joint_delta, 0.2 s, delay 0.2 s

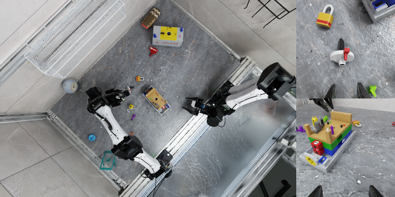R joints 90 74 7 24 61 39, 145 -90 72, 87 37 -32, 39 -92 0, 60. L joints -8 142 126 -71 37 110, 476 136 66, -4 -60 -80, -88 40 -25, 28. Camera 289 91 928, 5 -5 -100, -73 -68 0

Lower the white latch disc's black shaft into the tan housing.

R500500500500500500499 L502508502508532510501
